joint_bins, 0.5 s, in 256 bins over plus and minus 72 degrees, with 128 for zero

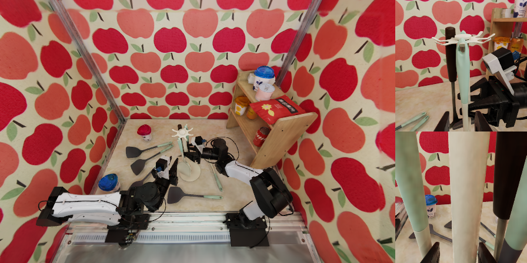R joints 30 86 42 43 -49 0, 279 13 262, 16 99 -1, 99 -16 -1, 37. L joints -84 56 42 12 -67 -1, 178 52 342, 95 -31 -1, -31 -95 -2, 27. Camera -129 -48 903, 64 -1 -77, -1 -100 0

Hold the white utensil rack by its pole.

128 128 128 128 128 128 104 128 128 128 128 128 128 77
